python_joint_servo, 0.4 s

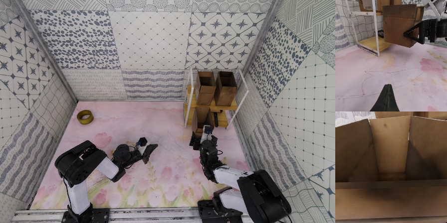R joints 17 68 11 43 22 10, 332 -267 135, 96 -9 -26, -11 -99 -6, 83. L joints -40 109 26 76 21 4, 288 -16 114, 48 -87 -10, -88 -48 0, 0. Camera -133 -28 888, 64 -7 -76, -7 -100 2
right.servo_j([0.294, 1.194, 0.185, 0.746, 0.379, 0.166])
right.gripper.move(0.083)
left.servo_j([-0.692, 1.898, 0.461, 1.332, 0.374, 0.074])
left.gripper.move(0.000)

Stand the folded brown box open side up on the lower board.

right.servo_j([0.251, 1.360, 0.204, 0.806, 0.347, 0.151])
right.gripper.move(0.076)
